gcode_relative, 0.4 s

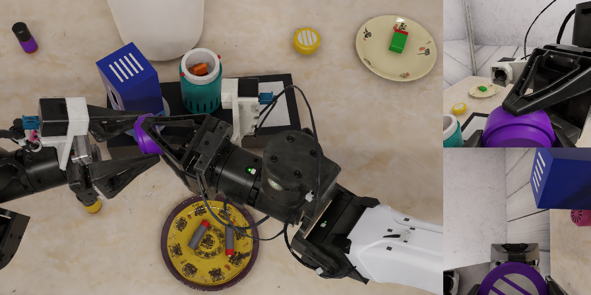R 252 63 234, 48 87 -8, 1 -10 -100, 51. L 250 82 230, 27 -96 9, -96 -27 1, 51. Camera 3 -2 745, 41 -2 -91, -1 -100 2

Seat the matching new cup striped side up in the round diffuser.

T1 G91 G1 X0.0 Y0.0 Z0.0 A0.0 B0.0 C0.0 S9.4
T2 G91 G1 X0.0 Y0.0 Z0.0 A0.0 B0.0 C0.0 S71.7
